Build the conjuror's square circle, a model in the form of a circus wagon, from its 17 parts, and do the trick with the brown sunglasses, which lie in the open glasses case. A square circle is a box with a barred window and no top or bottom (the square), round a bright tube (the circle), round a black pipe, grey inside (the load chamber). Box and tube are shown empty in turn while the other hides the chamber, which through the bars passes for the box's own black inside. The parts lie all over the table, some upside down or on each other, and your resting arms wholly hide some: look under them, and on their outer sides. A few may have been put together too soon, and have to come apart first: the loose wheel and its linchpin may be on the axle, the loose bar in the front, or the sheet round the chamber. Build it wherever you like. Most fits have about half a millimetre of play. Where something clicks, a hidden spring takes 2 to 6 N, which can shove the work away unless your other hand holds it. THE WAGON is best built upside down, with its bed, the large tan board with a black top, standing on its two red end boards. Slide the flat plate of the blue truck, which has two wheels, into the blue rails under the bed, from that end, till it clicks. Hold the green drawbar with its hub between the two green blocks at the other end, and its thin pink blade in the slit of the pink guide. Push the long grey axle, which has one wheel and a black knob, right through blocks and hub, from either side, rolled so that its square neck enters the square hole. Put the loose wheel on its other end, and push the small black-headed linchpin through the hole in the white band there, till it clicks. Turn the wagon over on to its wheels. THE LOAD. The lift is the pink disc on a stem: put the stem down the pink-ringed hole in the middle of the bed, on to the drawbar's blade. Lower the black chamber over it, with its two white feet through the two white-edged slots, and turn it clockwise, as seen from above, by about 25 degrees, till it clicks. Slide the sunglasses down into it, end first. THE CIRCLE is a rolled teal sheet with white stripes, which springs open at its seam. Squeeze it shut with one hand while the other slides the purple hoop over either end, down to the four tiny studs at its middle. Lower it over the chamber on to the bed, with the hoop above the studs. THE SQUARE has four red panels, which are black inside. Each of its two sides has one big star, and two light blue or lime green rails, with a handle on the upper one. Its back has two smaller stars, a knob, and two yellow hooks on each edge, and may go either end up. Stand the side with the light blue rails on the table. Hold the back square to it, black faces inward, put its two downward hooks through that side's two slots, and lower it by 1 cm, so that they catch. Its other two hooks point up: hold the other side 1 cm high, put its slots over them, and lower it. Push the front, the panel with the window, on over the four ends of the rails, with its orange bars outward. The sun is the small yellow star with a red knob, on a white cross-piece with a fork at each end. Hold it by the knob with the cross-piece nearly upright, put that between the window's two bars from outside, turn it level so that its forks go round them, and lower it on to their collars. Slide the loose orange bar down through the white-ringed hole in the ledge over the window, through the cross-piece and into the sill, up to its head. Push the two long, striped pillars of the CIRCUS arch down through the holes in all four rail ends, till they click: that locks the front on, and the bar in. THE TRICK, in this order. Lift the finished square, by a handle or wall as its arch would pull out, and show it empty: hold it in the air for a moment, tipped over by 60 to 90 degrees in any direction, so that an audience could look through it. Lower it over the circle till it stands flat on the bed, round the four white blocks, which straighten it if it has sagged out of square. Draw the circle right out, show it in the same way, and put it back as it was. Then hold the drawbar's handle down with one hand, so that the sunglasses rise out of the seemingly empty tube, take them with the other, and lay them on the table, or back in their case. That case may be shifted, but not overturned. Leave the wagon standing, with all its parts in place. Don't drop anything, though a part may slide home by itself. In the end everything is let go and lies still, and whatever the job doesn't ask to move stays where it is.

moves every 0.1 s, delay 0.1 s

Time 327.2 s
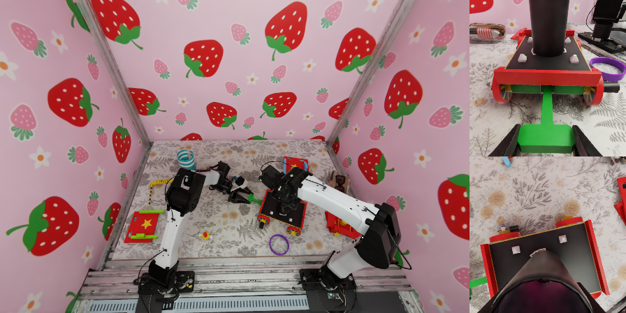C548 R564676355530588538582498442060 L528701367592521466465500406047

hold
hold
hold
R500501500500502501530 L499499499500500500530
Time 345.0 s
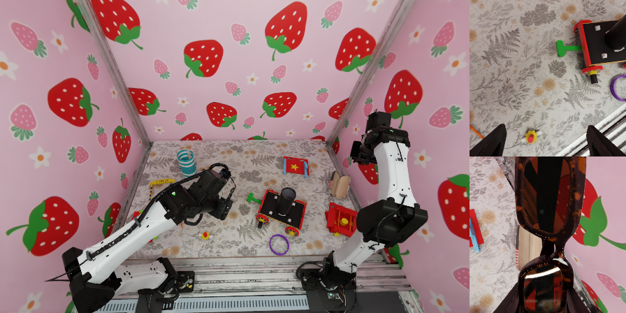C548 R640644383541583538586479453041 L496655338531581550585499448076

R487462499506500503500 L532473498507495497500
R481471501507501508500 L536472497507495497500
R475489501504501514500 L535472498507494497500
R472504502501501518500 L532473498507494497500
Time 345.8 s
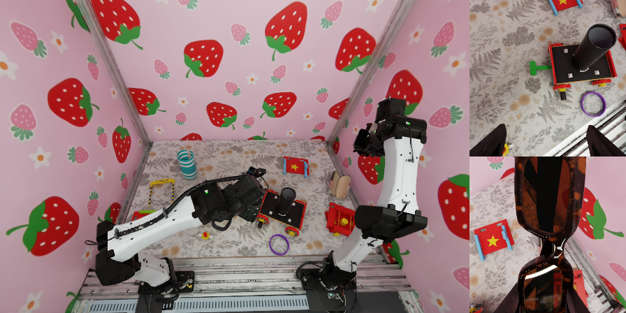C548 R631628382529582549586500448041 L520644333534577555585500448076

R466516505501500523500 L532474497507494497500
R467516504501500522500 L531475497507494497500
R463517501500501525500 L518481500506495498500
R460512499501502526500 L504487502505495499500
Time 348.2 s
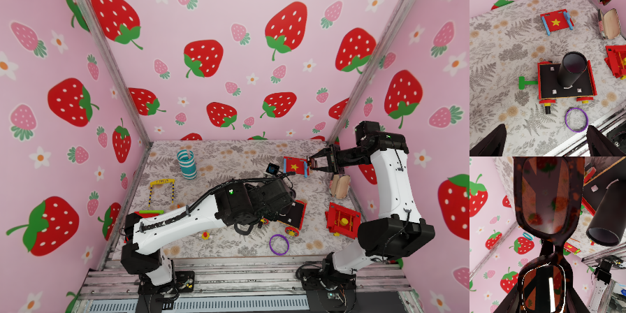C548 R578635367429563531509551415041 L533636331533571562588500453076

R471485479479501527500
R473485478479500527500
R473486478478500528500
R474485477478500528500
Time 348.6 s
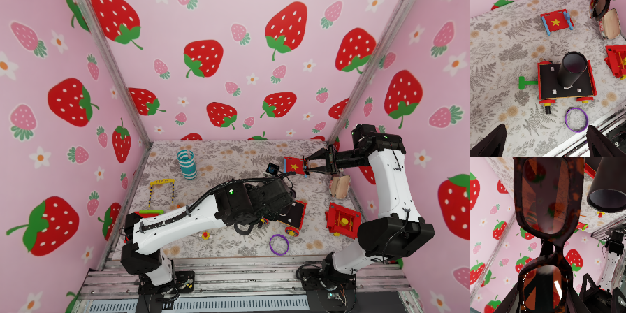C548 R572632363418552524497538408041 L533636331533571562588500453076

R474485477478501528500
R475484479479501527500
R480486483483500522500
R484491489488500518500
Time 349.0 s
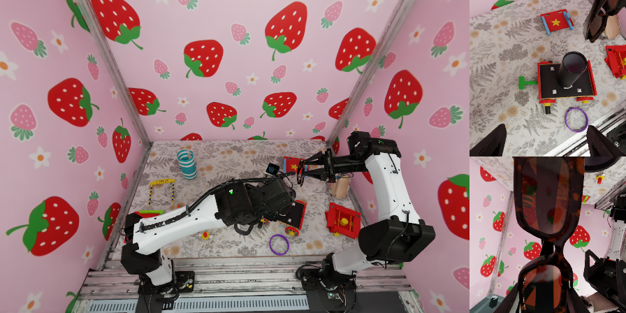C548 R565630357409538517489518402041 L533636331533571562588500453076

R488497493491500515500
R489501494492500513500
R491501495493499512500
R491501495494499511500
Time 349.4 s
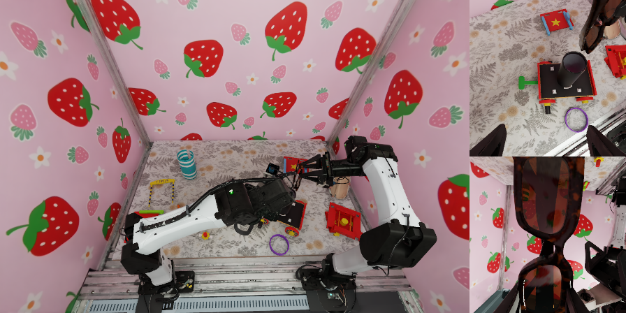C548 R564631356407532517486511402041 L533636331533571562588500453076

R491502495494499511500
R491500494494499511500
R492496495496499510500
R493494496496498509500
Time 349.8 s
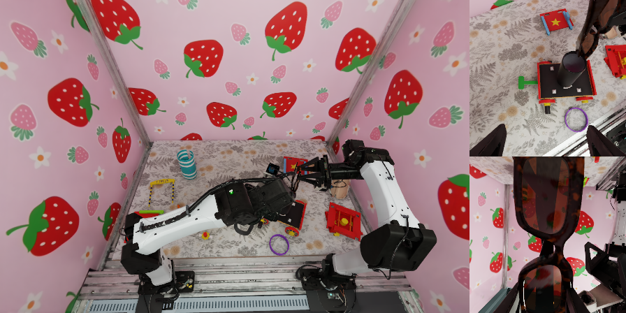C548 R563634355406530516485508401041 L533636331533572562588500453076

R494494496497498508500
R494495496496498508500
R494495496496498507500
R495496496496498506500
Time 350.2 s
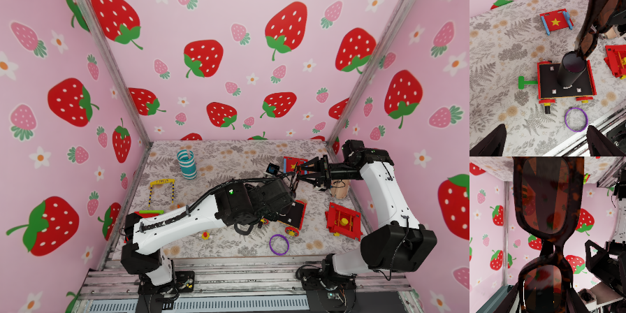C548 R562633355405528516486508401041 L533636331533572562588500453076

R497498497496499505500
R498500499497500503500
hold
hold
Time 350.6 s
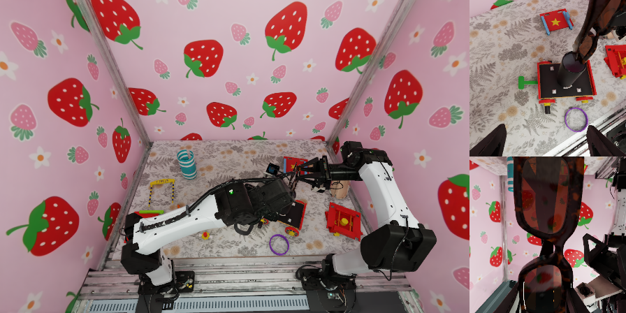C548 R561632354404524514486504401041 L533636331533572562588500453076

hold
hold
hold
hold
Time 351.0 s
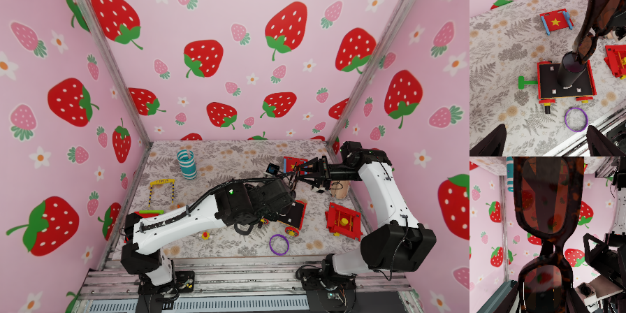C548 R561632354404523514486504401041 L533636331533572562588500453076

hold
hold
hold
hold
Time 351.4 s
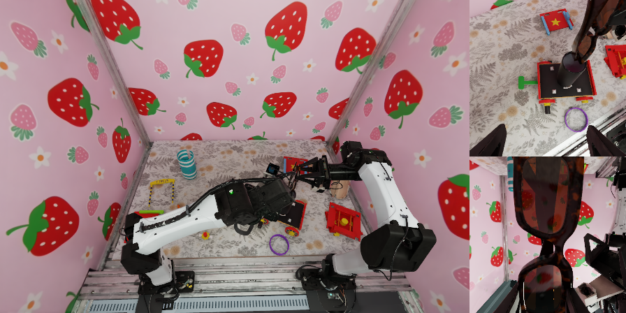C548 R561632354404523514486504401041 L533636331533572562588500453076

R502503499500500500500
R502506499499500501500
R503508499
R504509499498500502500
R504505500
R503503500
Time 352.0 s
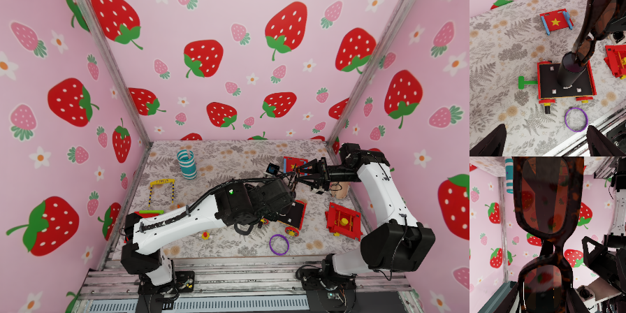C548 R561634354404523513487503401041 L533636331533572562588500453076

R503501501
R503500501
R503500501
R503500501
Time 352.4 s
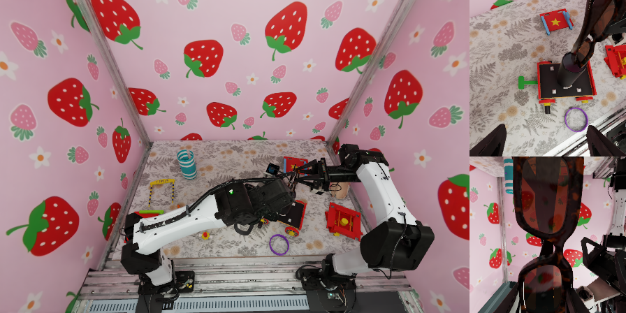C548 R561635354403523513488503401041 L533636331533572562588500453076

R503500501
hold
hold
hold
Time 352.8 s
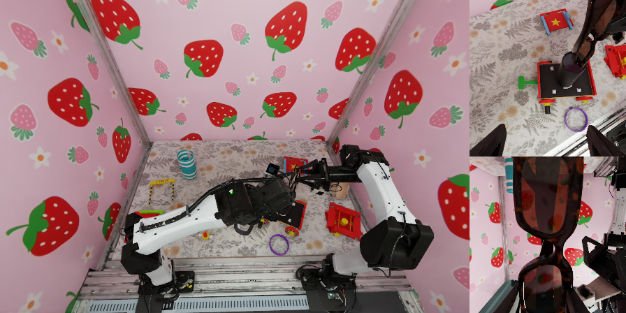C548 R562635354403522513487502401041 L533636331533572562588500453076

hold
hold
R500503500
R500507500
R500510500
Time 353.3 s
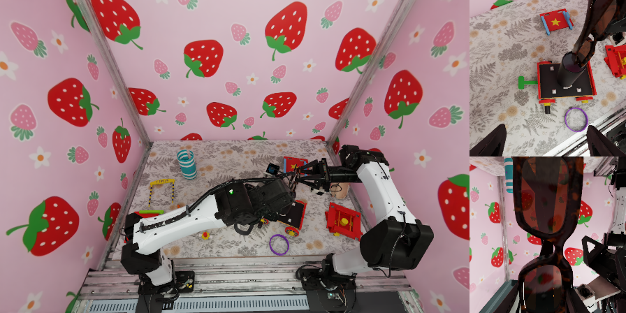C548 R562636353403522513487501401041 L533636331533572562588500453076

R500510501
R500505501
R500504501503500499500
R500505501503500499500
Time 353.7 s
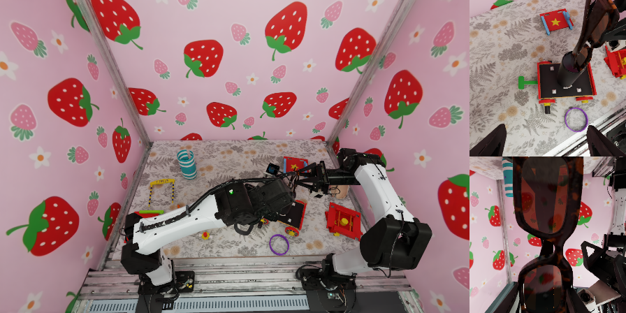C548 R562639353403522513487499401041 L533636331533572562588500453076

R500505501503500499500
R500506501503500499500
R500505501504500499500
R500505500504500499500
